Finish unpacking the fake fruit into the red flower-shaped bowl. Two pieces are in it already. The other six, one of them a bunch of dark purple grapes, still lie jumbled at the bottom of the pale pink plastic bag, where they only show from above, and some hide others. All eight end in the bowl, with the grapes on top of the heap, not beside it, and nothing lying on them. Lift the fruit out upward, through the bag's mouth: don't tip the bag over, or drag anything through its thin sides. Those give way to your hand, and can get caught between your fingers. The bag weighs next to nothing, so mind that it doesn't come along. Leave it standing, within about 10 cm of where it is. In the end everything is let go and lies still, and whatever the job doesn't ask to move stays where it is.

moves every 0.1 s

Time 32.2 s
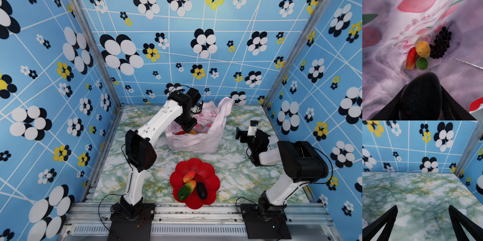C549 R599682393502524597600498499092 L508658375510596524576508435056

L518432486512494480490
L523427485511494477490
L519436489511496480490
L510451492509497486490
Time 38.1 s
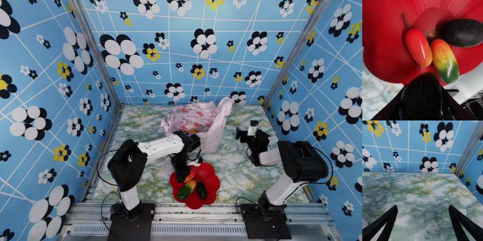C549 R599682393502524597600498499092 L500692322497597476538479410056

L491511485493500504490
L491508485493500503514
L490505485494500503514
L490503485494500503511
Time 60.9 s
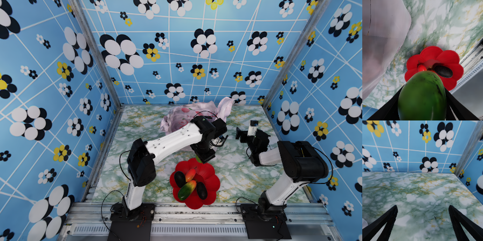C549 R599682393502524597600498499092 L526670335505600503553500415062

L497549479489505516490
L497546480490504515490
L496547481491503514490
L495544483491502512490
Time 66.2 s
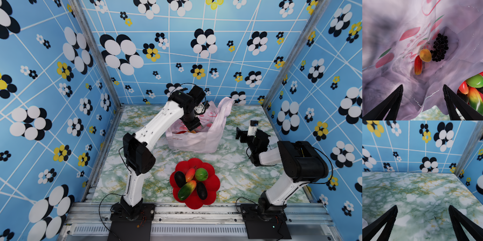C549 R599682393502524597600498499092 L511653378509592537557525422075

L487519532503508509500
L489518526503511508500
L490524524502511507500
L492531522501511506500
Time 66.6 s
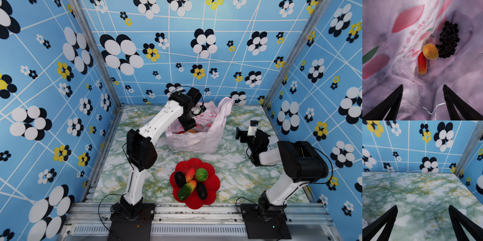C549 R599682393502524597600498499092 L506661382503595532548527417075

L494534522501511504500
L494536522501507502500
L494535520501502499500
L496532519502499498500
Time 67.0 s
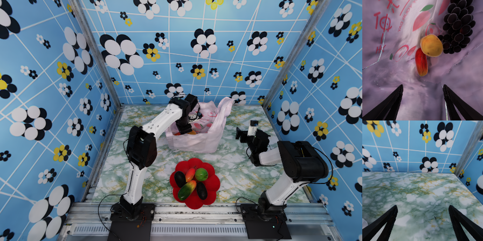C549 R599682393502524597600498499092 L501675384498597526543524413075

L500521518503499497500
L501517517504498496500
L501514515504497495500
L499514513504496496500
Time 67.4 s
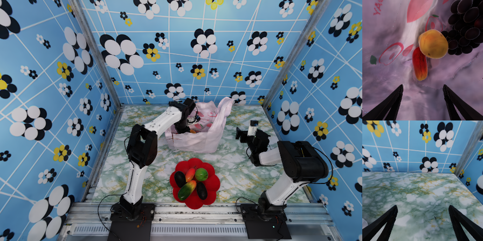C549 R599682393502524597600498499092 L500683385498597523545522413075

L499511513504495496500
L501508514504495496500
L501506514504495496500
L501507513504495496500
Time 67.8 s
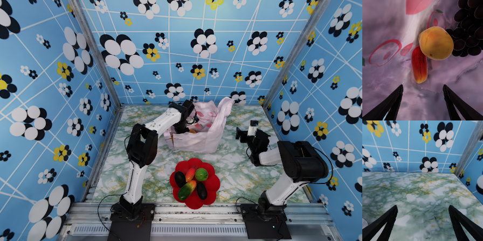C549 R599682393502524597600498499092 L499686386498597523548521415075

L500508511503496497500
L500508511503496497500
L500506511503496497500
L501504511504497497500
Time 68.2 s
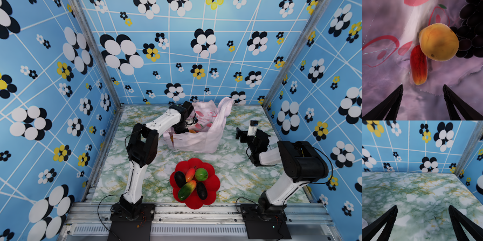C549 R599682393502524597600498499092 L498689386497598522551520416075

L501502511504498497500
L502500511504498497500
L502498511504498497500
L502498510504498497500
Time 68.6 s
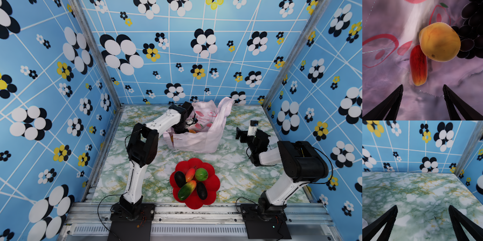C549 R599682393502524597600498499092 L498690386498597522552520417075

L502498510504499498500
L502498509504499498500
L501499506
L501500504
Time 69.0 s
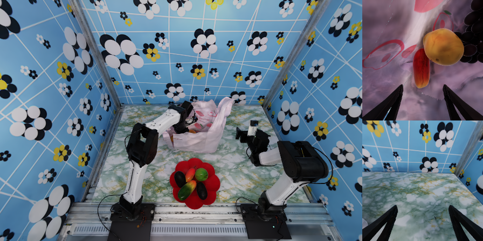C549 R599682393502524597600498499092 L499689388499597525553522418075

L500500501
hold
hold
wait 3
L498513504500498500495
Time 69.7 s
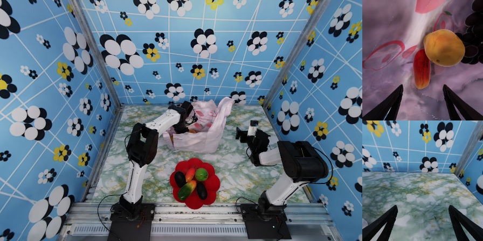C549 R599682393502524597600498499092 L499690388499597526553522418074

L497525508501497501495
L497532511501496501500
L498526510502497501500
L499520511502498500500
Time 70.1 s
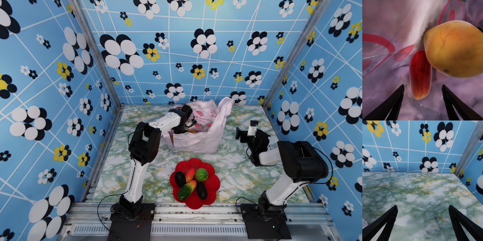C549 R599682393502524597600498499092 L498698389498597524555521419071

L500515511503498500500
L500514511503499500500
L499516509
L499515507
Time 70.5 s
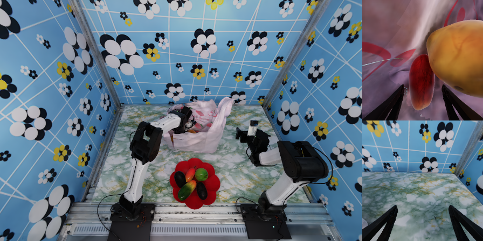C549 R599682393502524597600498499092 L498702392498597526556522420071

L499512507
L499511506
L498511505
L498512505
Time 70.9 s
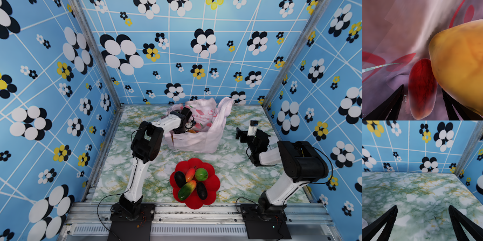C549 R599682393502524597600498499092 L498705393499596527556523421071

L498510504
L498507503500500501493
L498505502500500501493
L498504501500500501486
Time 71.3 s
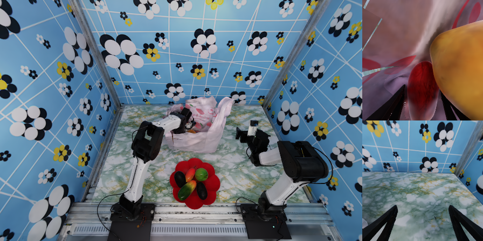C549 R599682393502524597600498499092 L498706393499596527557523421062

L498504501500500501486
L498504501500500501486
L498503501500500501486
L499503500500500501486
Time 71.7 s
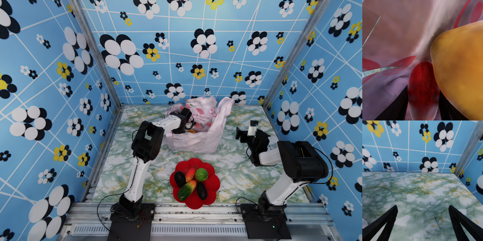C549 R599682393502524597600498499092 L498707394498596527557523421050

L499503500500500501486
L499503500500500501493
L499503500500500501493
L499502500500500501493
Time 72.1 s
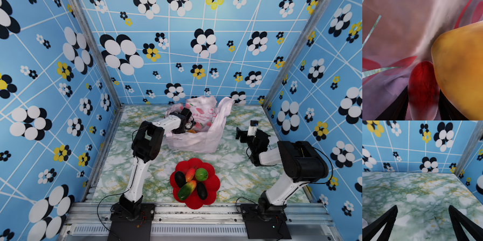C549 R599682393502524597600498499092 L498707394498596527557523421049

L499503500
L499502500
L499502499
L499502499
L499502499
L499502499
L499502499
L499502499
L499502499
L499502499
L499502499
L499502499
L499492497
L500482496
L500463493
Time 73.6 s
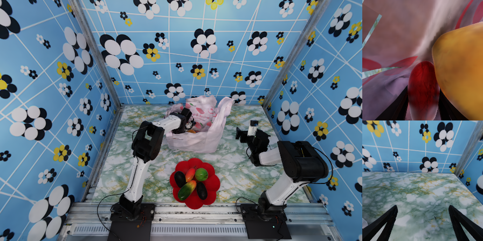C549 R599682393502524597600498499092 L498707394497596528557524421049

L501445489499501500490
L505425486502503498490
L508429491504503496490
L511417489507504494490
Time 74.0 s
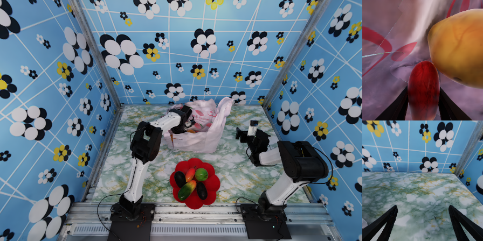C549 R599682393502524597600498499092 L496699390494597523556523420049

L512430493507504494490
L516423487509506492490
L520417481510507490490
L518425484510506491490
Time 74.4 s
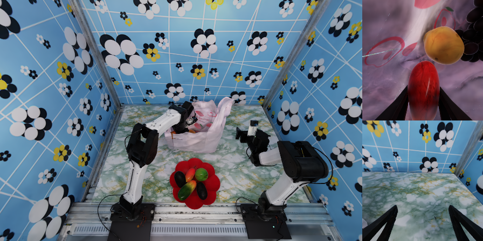C549 R599682393502524597600498499092 L498687387496596526553524419049

L521418486510503487490
L524414489509500483490
L519427492507499484490
L521420487506495481490
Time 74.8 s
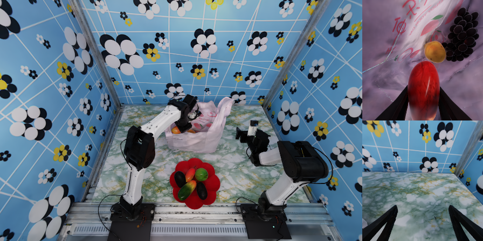C549 R599682393502524597600498499092 L503673386503595532554525420049

L522416482504492478490
L520426483504493480490
L520427476502491479490
L518430466499489478490
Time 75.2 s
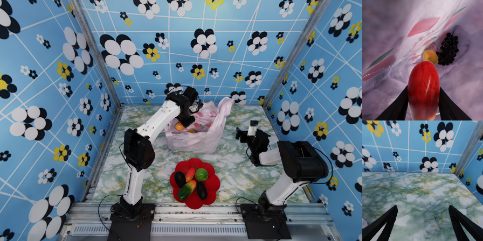C549 R599682393502524597600498499092 L508659384512593534564519425049

L515437470499491481490
L517434463500490480490
L515432455498489479490
L512439460500491482490
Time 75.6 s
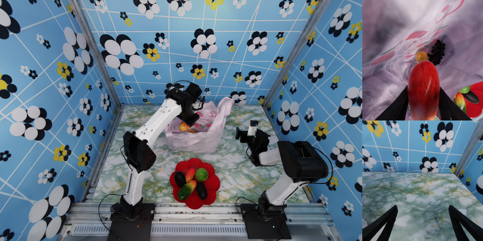C549 R599682393502524597600498499092 L513651378519593532573509432049

L507445469502494484490
L500455479503497488490
L499462485503498490490
L500465486503500491490
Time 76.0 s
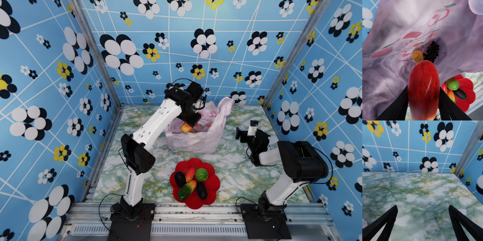C549 R599682393502524597600498499092 L514647374521592532576505435049

L501464488504500491490
L501467490505501491490
L500474492504501493490
L500485495502501496490
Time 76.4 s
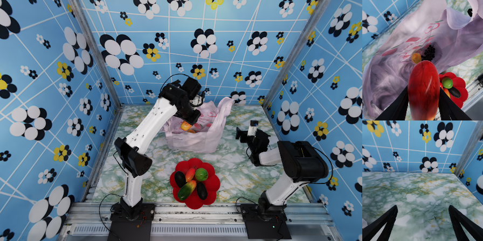C549 R599682393502524597600498499092 L514637371529589536576501435049

L502498500
L502506502
L501509503
L501509503
L502508503
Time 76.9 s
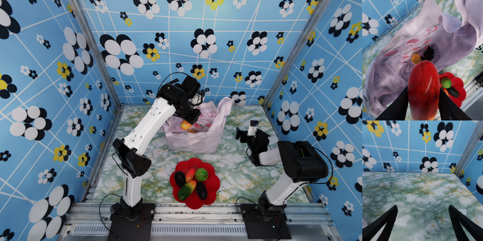C549 R599682393502524597600498499092 L514636370530588536576501435049

L502508502
L501506502
L500502501
hold
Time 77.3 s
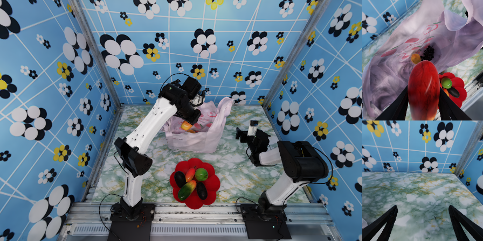C549 R599682393502524597600498499092 L515638371529589535576500435049

hold
L501506486501506504490
L502513473501513508490
L501511473502512507490
L502504471505516506490
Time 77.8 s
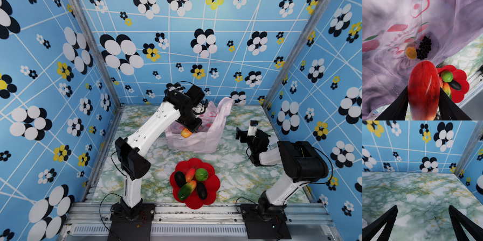C549 R599682393502524597600498499092 L515646363524593527569503428049

L501501472507517506490
L499498479506514505490
L501505477505516506490
L501513477504517507490
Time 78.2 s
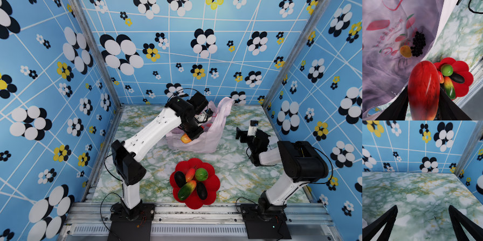C549 R599682393502524597600498499092 L516650355522595524556508418049

L498512480503514507490
L500514481503516506490
L500517483503517506490
L498516485503515505490
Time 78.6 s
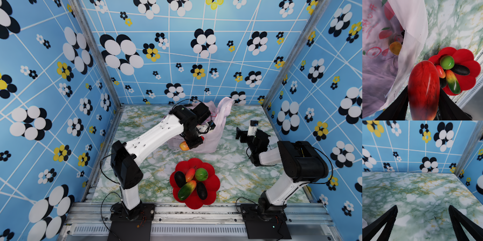C549 R599682393502524597600498499092 L516659348516597519542510410049

L500520486502515505490
L501522489503515504490
L500524490502515504490
L501528490502514504490
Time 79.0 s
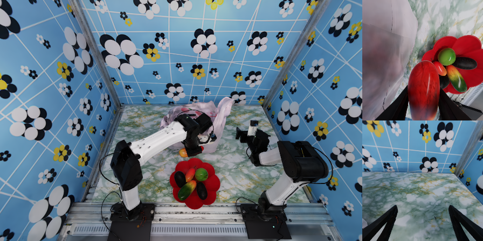C549 R599682393502524597600498499092 L516669344511598514528510405049

L502530492502513503490
L502531492502512502490
L502533494501511502490
L503531496502509501490
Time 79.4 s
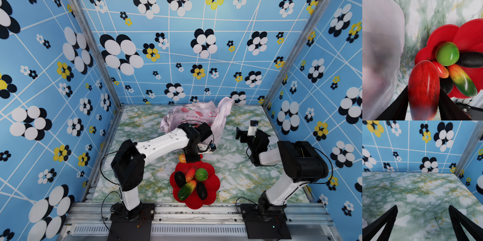C549 R599682393502524597600498499092 L515681341508599511517509402049

L504529498502507500490
L504521499502505500490
L504519500501504500490
L503518500501503500490
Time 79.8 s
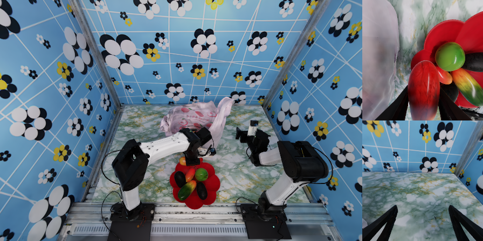C549 R599682393502524597600498499092 L516687340509599511513510401049

L501519499
L499519498
L500515498
L500513498
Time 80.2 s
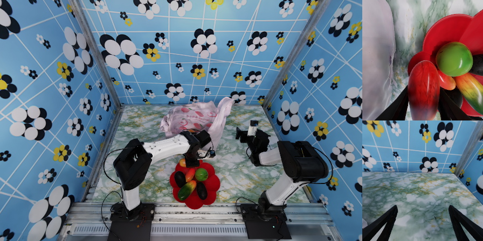C549 R599682393502524597600498499092 L516692340509599511512510401049

L500512498
L499513498
L498514498
L498511498
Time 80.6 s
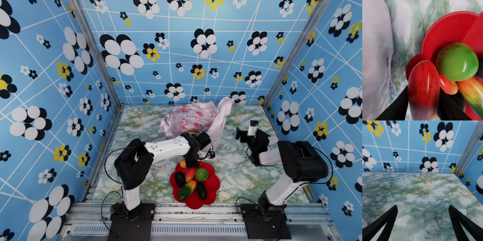C549 R599682393502524597600498499092 L516695340509599512512510401049

L498508498500502502514
L499505498500502501514
L498504498500502501511
L498504498
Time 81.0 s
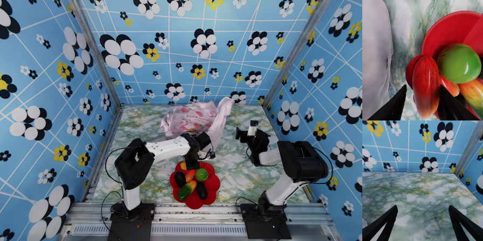C549 R599682393502524597600498499092 L517695340510599512511511401061

L497505497
L497504497
L498503498
hold
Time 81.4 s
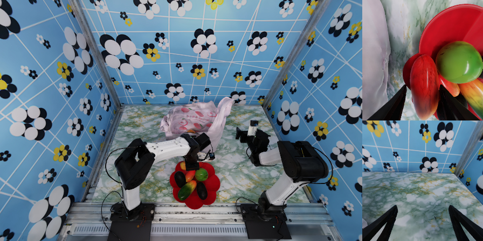C549 R599682393502524597600498499092 L516696340509599511510510401062

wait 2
L499488498
L498475497500498500500
L497453496502493498500
L499431497504489494500
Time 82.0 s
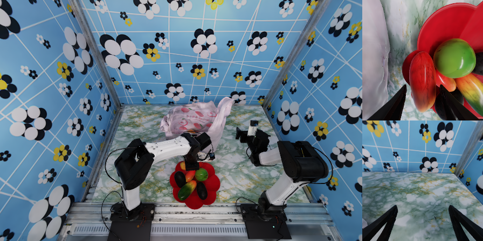C549 R599682393502524597600498499092 L515692339507599511511510401062

L499415498506482490500
L497410498506478488500
L493414502505475487506
L489419505504474488506
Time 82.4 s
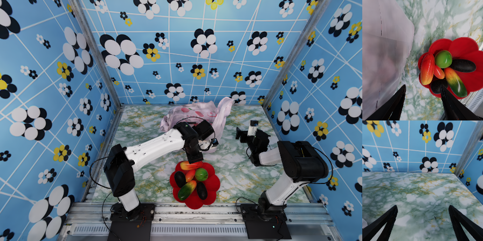C549 R599682393502524597600498499092 L518667340517596521530515406065

L486425515503473488509
L485428524503473487507
L483442533503472488510
L484458537501472489507
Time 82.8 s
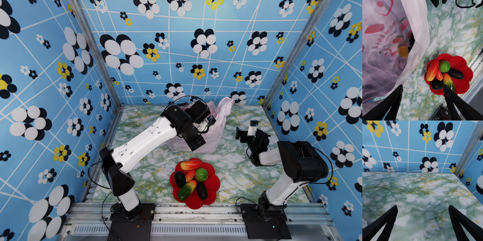C549 R599682393502524597600498499092 L516645348525591532554514417077

L487478538499472491509
L490487539499472492506
L492492538501471492509
L493493538503470492507
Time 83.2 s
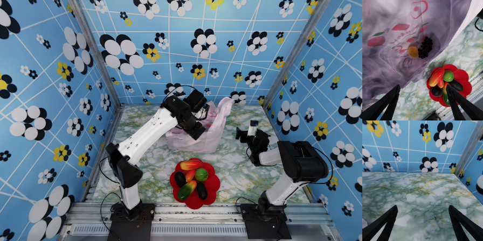C549 R599682393502524597600498499092 L514643360521591536574509433088

L494497536504470492506
L497499537505469491500
L499502535506468490500
L500503534506468490500
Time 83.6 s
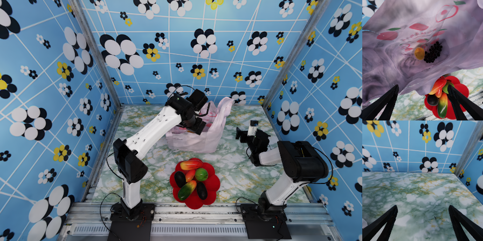C549 R599682393502524597600498499092 L513647368514590542589507455091

L500506532506468489500
L500510531505467489500
L499518532505469488500
L499527533505472488500
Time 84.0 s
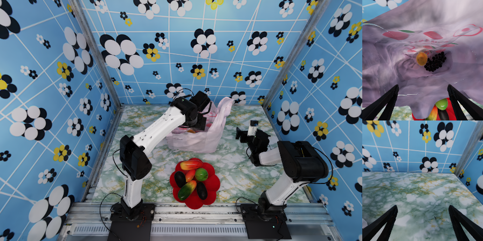C549 R599682393502524597600498499092 L514653375508588546598501481092

L498526529505477490500
L500527529505480491500
L503527527506482491500
L502530526505483492500
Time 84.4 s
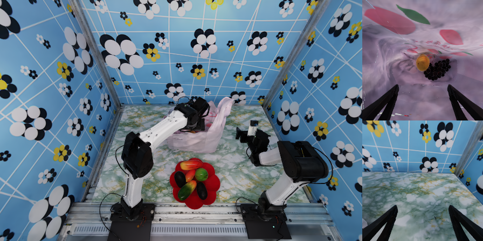C549 R599682393502524597600498499092 L514665380505588548600495498092

L502535521503481494500
L503535517502480495500
L502531512501480496500
L501522509502484496500
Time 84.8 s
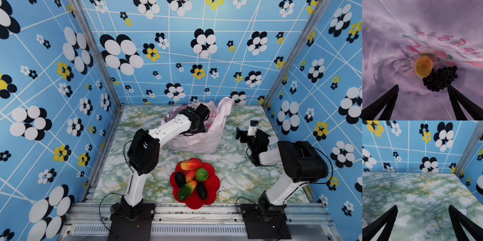C549 R599682393502524597600498499092 L515678383500589546599493513092

L500517507502485497500
L501514505502486498500
L502513504501487499500
L501512503501489500500
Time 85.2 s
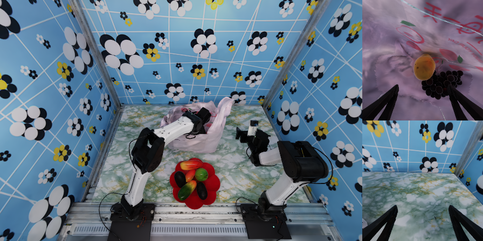C549 R599682393502524597600498499092 L516685383495590544597493524092

L500506504502490500500
L500501505502491499500
L500500505502492499500
L500501505502492500500
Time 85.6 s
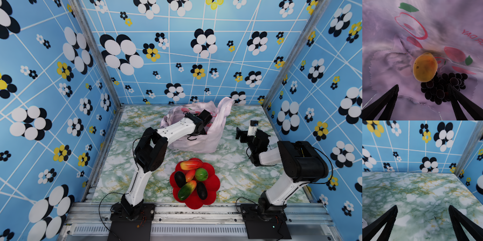C549 R599682393502524597600498499092 L516688383493590543595493530092

L500502504502492500500
L500499504502494501500
L499496504502495501500
L498493505502496500500
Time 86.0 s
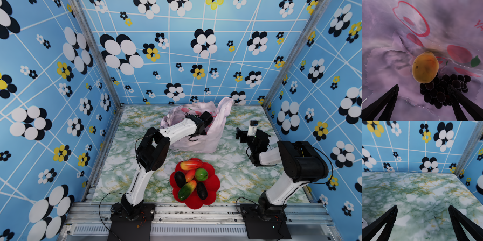C549 R599682393502524597600498499092 L517690383491590542594493533092

L497492505503497500500
L497492504502497501500
L497493504502497501500
L498493504502497500500
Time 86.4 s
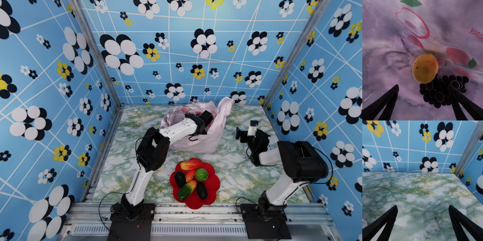C549 R599682393502524597600498499092 L517689383491590543594493534092

L498496503
L498499501
hold
hold
